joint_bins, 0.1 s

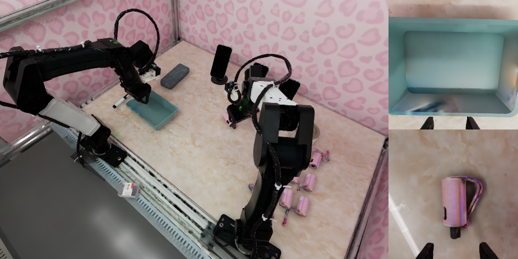R joints 28 109 83 -46 -10 -30, 368 -81 76, 18 29 -94, 86 -51 1, 40. L joints -12 69 53 -64 -1 -3, 220 262 114, 18 -3 -98, -15 -99 0, 28. Camera -169 -224 733, 49 31 -81, 53 -84 0

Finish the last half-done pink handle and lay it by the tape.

128 128 128 128 128 128 109 128 128 128 128 128 128 81
